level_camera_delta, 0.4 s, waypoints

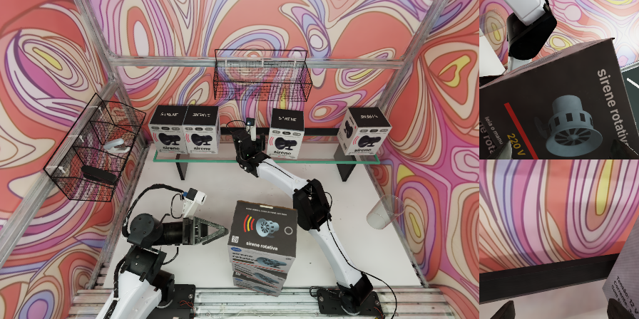R 68 684 745, 27 21 94, 96 -7 -26, 69. L -46 578 260, 100 -9 3, -7 -93 -36, 73. Camera 881, 0 75 66, 100 0 0

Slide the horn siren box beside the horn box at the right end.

R558496506501498501501 L500500500500500500501
